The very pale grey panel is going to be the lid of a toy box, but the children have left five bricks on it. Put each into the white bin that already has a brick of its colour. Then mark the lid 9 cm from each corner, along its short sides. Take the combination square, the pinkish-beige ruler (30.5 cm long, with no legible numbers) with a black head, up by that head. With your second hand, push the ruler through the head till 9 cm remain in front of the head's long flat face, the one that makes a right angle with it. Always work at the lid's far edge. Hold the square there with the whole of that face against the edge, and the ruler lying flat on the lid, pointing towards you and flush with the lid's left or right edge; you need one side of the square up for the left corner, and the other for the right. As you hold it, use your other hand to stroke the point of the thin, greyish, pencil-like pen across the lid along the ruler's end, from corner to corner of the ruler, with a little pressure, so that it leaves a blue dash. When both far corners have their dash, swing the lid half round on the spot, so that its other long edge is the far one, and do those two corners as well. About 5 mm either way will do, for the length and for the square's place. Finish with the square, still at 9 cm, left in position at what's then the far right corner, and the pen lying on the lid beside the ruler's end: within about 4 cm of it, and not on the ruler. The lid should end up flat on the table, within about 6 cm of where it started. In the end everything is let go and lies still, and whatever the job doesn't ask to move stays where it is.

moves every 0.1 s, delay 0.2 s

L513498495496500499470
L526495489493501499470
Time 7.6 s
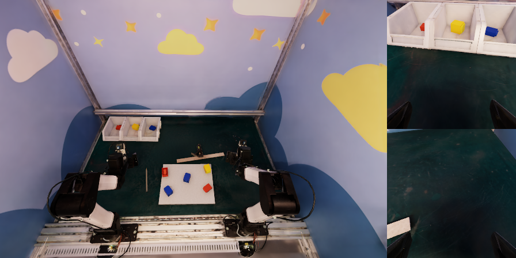C549 R573711385513562577598502482097 L408709381485546587599501517097

L535491485490500498484
L536484485491499498500
L532487484489496498500
L530493480486495498500
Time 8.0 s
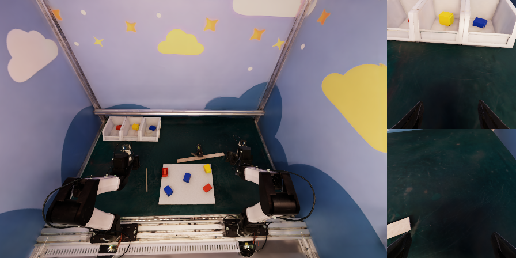C549 R573711385513562577598502482097 L419707378490553584599501511067

L528496478485494499500
L527495477485494499500
L527494477486494499500
L527492476486494499500
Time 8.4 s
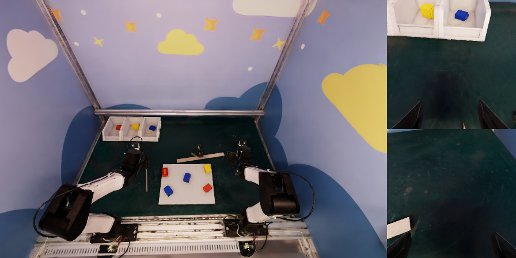C549 R573711385513562577598502482097 L431705374493562578600500509067

L527492476487494499500
L527492476486494500500
L526495476485494501500
L524498477485494502500
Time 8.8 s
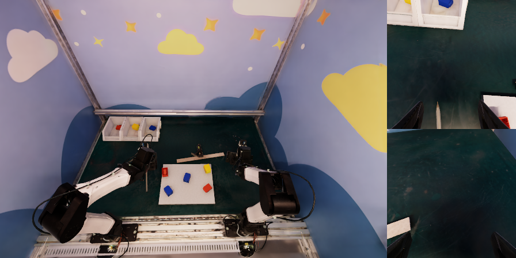C549 R573711385513562577598502482097 L446701368496572569600497508067

L512501481488494502500
L508501482489494502500
L507500484491495503500
L511498486491496502500
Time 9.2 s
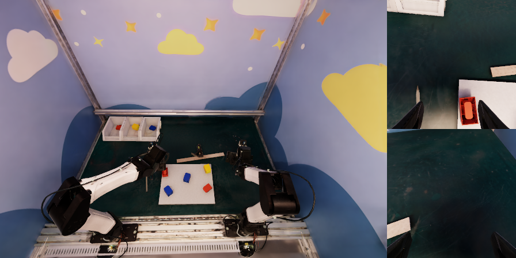C549 R573711385513562577598502482097 L456700363497580561600497509067

L510498488493497502500
L505502489494497502500
L502506490494497502500
L502507491495498502500
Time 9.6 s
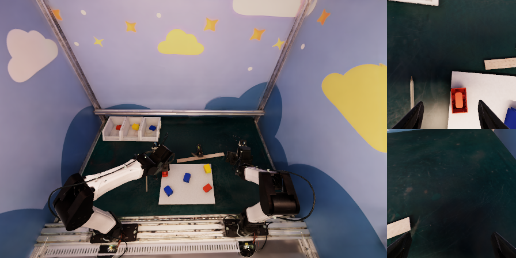C549 R573711385513562577598502482097 L461699361496583556599497511067

L503506493496498502500
L504505494496499501500
L505504495496499501500
L504504495496499501500
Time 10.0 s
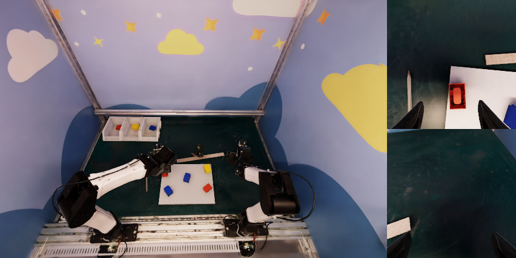C549 R573711385513562577598502482097 L462701359495585553599498512067

L502503495497499501500
L500501496
L498500496
L498500497
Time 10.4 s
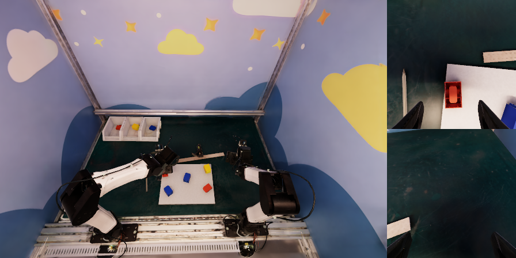C549 R573711385513562577598502482097 L464702359495585552599498512067

L498500497
L498500497
L498500497
L498500497
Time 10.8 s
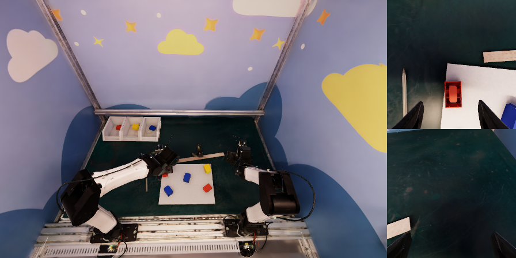C549 R573711385513562577598502482097 L464702359495586551599499512067

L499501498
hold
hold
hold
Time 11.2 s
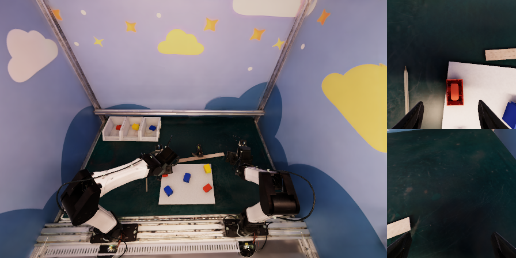C549 R573711385513562577598502482097 L464702358494586550599500513067

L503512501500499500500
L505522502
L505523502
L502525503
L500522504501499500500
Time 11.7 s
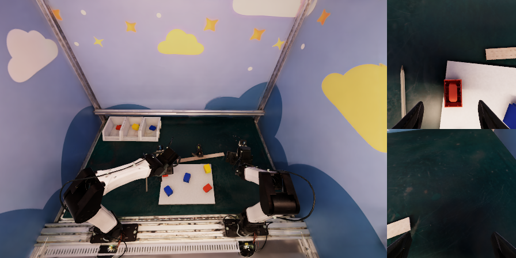C549 R573711385513562577598502482097 L465706358493587549599500513067

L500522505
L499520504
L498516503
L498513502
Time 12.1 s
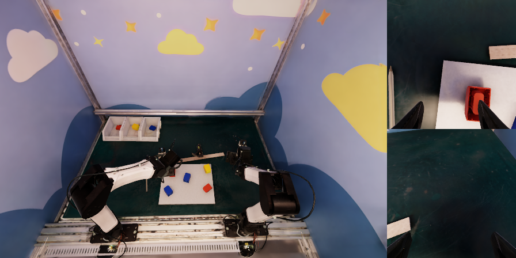C549 R573711385513562577598502482097 L466712359493587549599501513067

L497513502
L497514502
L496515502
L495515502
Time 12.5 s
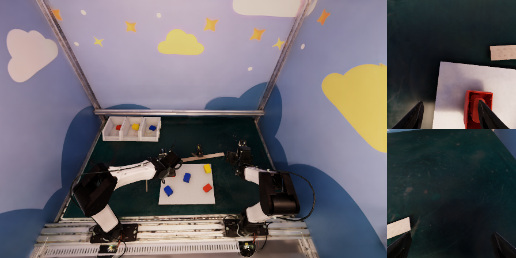C549 R573711385513562577598502482097 L467715360494587550599500513067

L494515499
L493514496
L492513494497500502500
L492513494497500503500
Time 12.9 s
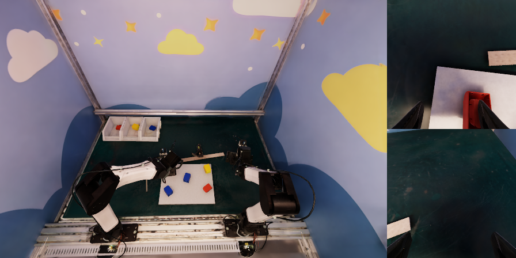C549 R573711385513562577598502482097 L468715362495585552599497514067

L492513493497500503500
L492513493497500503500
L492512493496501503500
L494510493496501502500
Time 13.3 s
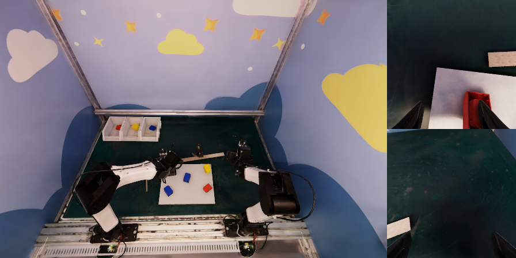C549 R573711385513562577598502482097 L467716362494585553599498515067

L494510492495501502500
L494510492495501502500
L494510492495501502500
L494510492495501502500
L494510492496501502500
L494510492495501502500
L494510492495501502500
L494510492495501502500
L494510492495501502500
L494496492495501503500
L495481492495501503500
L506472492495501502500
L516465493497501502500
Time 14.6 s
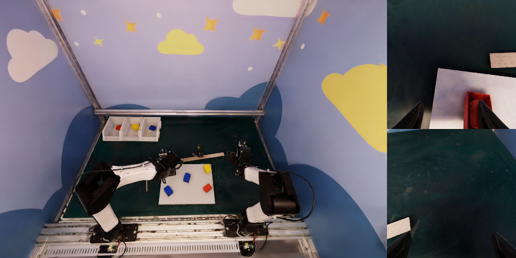C549 R573711385513562577598502482097 L467715362494585552599498515067

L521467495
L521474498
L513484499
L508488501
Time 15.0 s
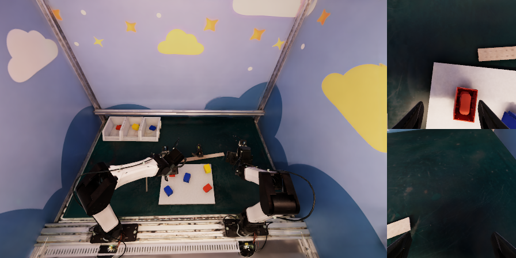C549 R573711385513562577598502482097 L471709360494587548599500512067

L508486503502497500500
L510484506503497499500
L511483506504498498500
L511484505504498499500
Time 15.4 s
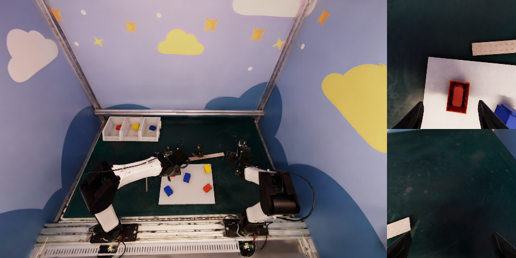C549 R573711385513562577598502482097 L474708358492589546599502513067

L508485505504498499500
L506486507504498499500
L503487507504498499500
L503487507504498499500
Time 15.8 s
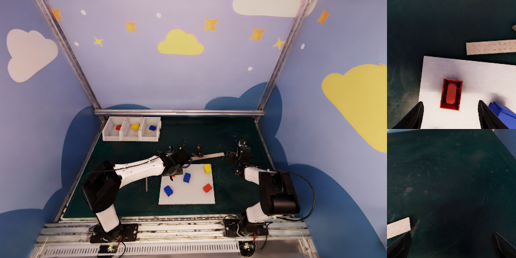C549 R573711385513562577598502482097 L476707358492589545599502513067

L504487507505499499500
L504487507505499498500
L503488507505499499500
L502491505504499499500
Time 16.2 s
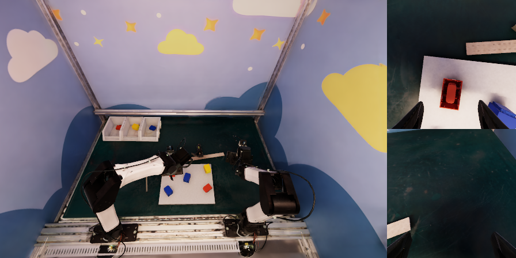C549 R573711385513562577598502482097 L476707358492589545599502514067

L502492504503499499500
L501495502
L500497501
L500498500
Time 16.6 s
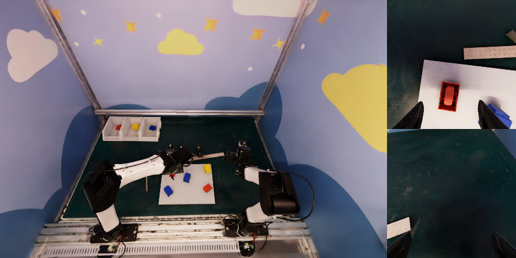C549 R573711385513562577598502482097 L477705360492587548599501515067

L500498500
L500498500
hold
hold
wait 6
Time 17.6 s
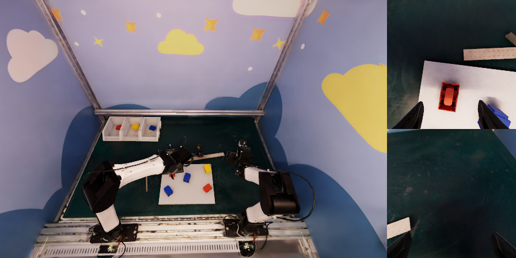C549 R573711385513562577598502482097 L477704360492587548599501515067

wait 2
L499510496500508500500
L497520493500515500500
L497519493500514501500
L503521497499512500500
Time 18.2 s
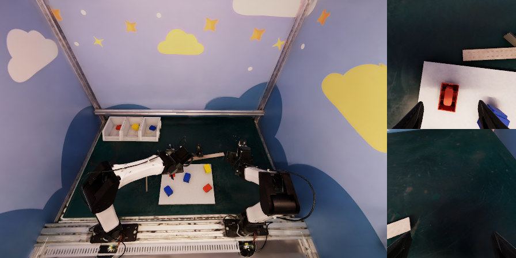C549 R573711385513562577598502482097 L476705359493587549599501513067

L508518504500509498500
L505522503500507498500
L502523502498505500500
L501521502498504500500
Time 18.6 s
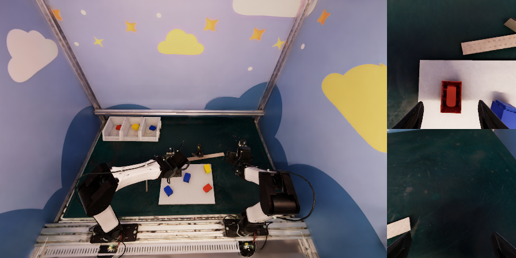C549 R573711385513562577598502482097 L476710358498586551600501501067

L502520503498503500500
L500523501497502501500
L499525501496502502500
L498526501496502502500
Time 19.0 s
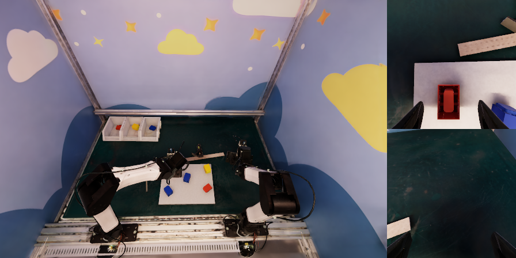C549 R573711385513562577598502482097 L477711359501585552600499499067

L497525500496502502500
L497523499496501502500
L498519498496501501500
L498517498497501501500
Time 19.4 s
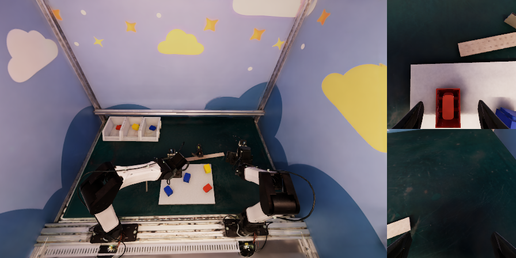C549 R573711385513562577598502482097 L477714360501585552600500499067

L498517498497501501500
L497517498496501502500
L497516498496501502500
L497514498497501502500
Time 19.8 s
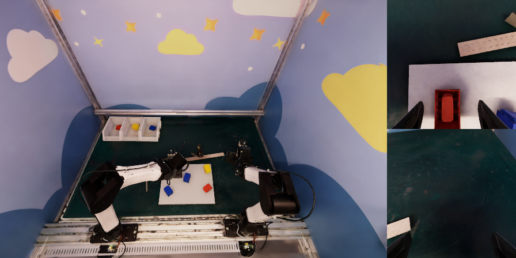C549 R573711385513562577598502482097 L477715360501585552600499499067

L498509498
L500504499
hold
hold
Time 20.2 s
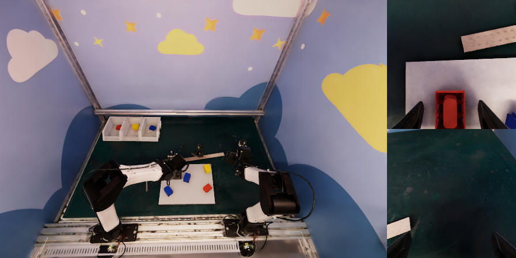C549 R573711385513562577598502482097 L476718359500587550600501498067

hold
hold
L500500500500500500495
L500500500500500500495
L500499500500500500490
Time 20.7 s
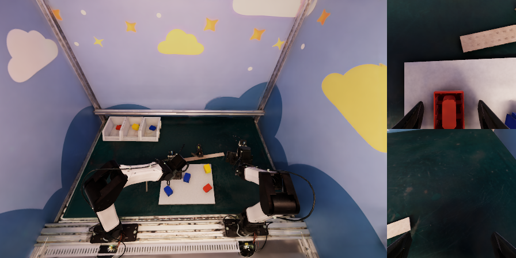C549 R573711385513562577598502482097 L476719359500587550600501498066

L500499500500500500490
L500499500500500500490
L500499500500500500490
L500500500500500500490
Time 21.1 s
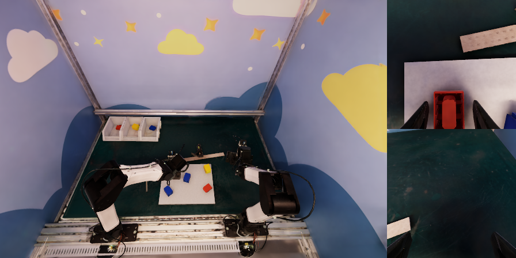C549 R573711385513562577598502482097 L476719359500587550600501498052

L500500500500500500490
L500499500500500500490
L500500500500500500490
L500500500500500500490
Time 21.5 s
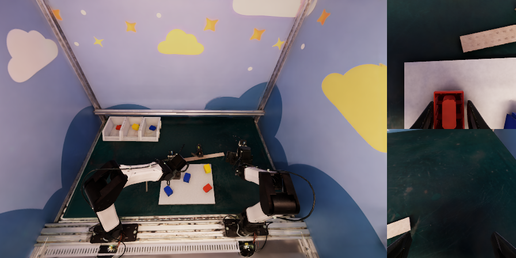C549 R573711385513562577598502482097 L476719359500587550600501498037

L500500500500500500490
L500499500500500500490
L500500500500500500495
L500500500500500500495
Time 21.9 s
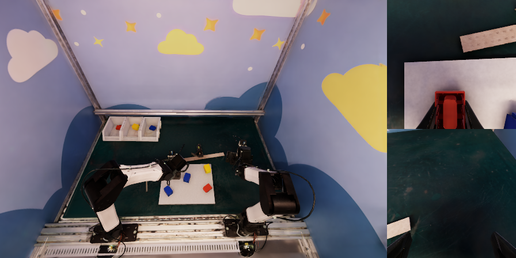C549 R573711385513562577598502482097 L476719359500587550600501498031

L497486502500500500495
L494473504500500500505
L484469511
L477466519
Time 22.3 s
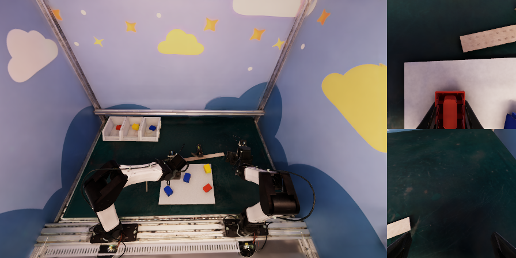C549 R573711385513562577598502482097 L476719359500587549600501498031

L471470523504501498500
L470476524504502499500
L471480523504503499500
L471484523504503499500
